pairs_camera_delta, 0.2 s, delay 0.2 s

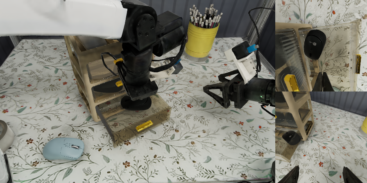R 218 -22 543, -63 -17 76, 74 -44 51, 72. L -3 6 524, -2 48 88, 38 82 -44, 0. Camera 497, 1 -71 -70

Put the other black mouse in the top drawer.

R: position x=+0 y=+0 z=+0 grip=-1 | L: position x=+3 y=-4 z=+43 rotation rx=+17.3 ry=-9.8 rz=-1.7
